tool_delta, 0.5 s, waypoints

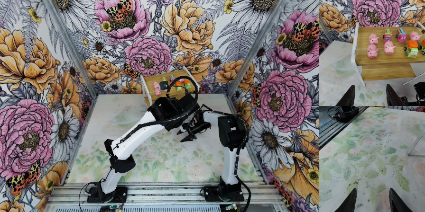R 141 822 433, -83 49 -28, -32 0 95, 52. L 19 495 443, -21 45 87, 97 -3 25, 43. Camera 893, 1 77 64, 100 -1 0

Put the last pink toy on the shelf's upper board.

R500500500500500500501 L497501502504504502501
